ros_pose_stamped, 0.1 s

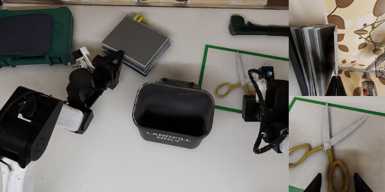R 377 -296 27, 66 2 -75, 2 -100 0, 52. L 498 92 73, 86 -50 -14, 13 -6 99, 2. Camera 14 -22 908, 39 4 -92, 2 -100 -4
right_pose: {position: {x: 0.3772, y: -0.2963, z: 0.0269}, orientation: {x: -0.936, y: -0.009, z: -0.352, w: 0.005}}
right_gripper: {position: 0.0522}
left_pose: {position: {x: 0.4985, y: 0.0922, z: 0.0727}, orientation: {x: 0.652, y: 0.380, z: 0.323, w: 0.571}}
left_gripper: {position: 0.0021}

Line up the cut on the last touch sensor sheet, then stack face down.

right_pose: {position: {x: 0.3677, y: -0.2963, z: 0.0168}, orientation: {x: -0.943, y: -0.013, z: -0.333, w: 0.007}}
right_gripper: {position: 0.0523}
left_pose: {position: {x: 0.5012, y: 0.0931, z: 0.0656}, orientation: {x: 0.648, y: 0.378, z: 0.331, w: 0.573}}
left_gripper: {position: 0.0000}
